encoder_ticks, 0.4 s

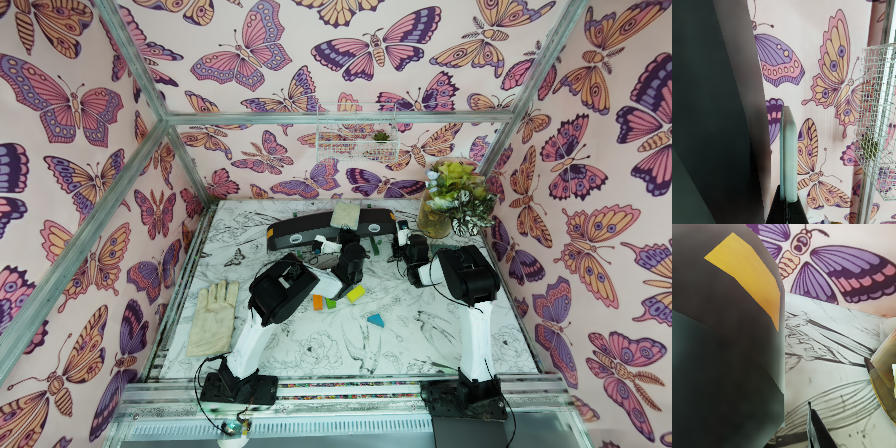R joints 15 132 60 53 4 -10, 544 -175 33, 93 16 -32, 23 -96 18, 33. L joints -44 125 66 58 -54 -88, 469 40 162, 98 17 -1, 2 -6 100, 3. Camera -118 43 898, 63 3 -77, 5 -100 1
2217,3552,2735,2652,2098,1930,33,1543,3474,2798,2706,1434,1052,3

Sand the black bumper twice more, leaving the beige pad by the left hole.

2217,3575,2782,2609,2099,1928,32,1485,3612,3030,2583,1369,1106,0
